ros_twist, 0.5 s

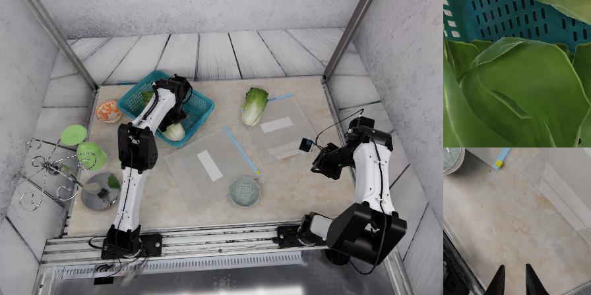R 201 -336 164, 16 29 -94, 87 -49 0, 23. L 467 186 55, 5 27 -96, 60 -78 -18, 77. Camera -96 2 912, 46 -3 -89, -6 -100 0

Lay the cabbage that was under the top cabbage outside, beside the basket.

right_twist: {linear: {x: 0.000, y: 0.000, z: 0.000}, angular: {x: 0.00, y: 0.00, z: 0.00}}
right_gripper: {position: 0.024}
left_twist: {linear: {x: -0.012, y: -0.010, z: 0.086}, angular: {x: -0.06, y: -0.09, z: -0.22}}
left_gripper: {position: 0.050}
